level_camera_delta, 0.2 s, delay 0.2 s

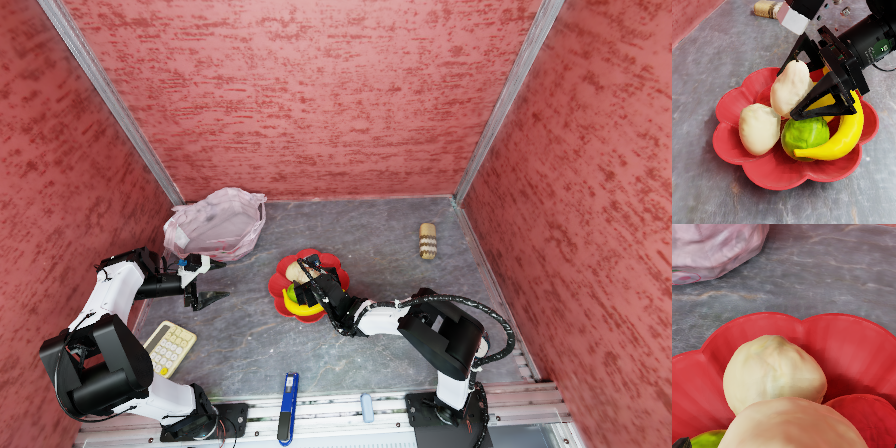R -80 774 405, -50 45 74, 85 7 53, 86. L -295 661 340, 86 40 31, 30 9 -95, 80. Camera 865, 0 78 62, 100 0 0

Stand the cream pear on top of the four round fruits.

R502498498500500500501 L500500500500500500501
